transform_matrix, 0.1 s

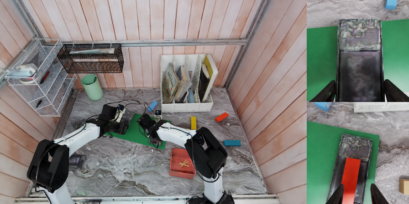R 375 -112 63, 52 -20 -83, -21 -97 10, 40. L 430 107 78, 50 -25 -83, -45 -89 0, 75. Camera -77 -55 889, 63 -4 -78, -9 -100 -2
right matrix: 0.829 -0.213 0.517 0.375 -0.126 -0.972 -0.199 -0.112 0.545 0.100 -0.833 0.063; gripper: 0.040
left matrix: 0.742 -0.447 0.500 0.430 -0.374 -0.894 -0.246 0.107 0.557 -0.005 -0.831 0.078; gripper: 0.075

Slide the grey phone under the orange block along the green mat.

right matrix: 0.782 0.213 0.586 0.398 0.307 -0.950 -0.063 -0.121 0.543 0.229 -0.808 0.075; gripper: 0.000
left matrix: 0.742 -0.448 0.499 0.430 -0.374 -0.894 -0.246 0.107 0.557 -0.005 -0.831 0.078; gripper: 0.058
